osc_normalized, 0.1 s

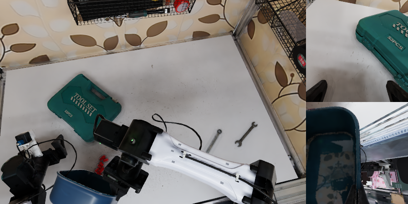R 134 88 191, -55 46 -69, -63 -77 0, 3. L 361 332 52, 85 -5 -53, 4 -99 16, 94. Camera 136 -1 774, 39 -9 -92, -21 -98 1

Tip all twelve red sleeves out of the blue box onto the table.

[0.014, -0.064, 0.004, -0.044, -0.092, 0.059, 1.00, 0.000, 0.000, 0.000, 0.000, 0.000, 0.000, -1.00]
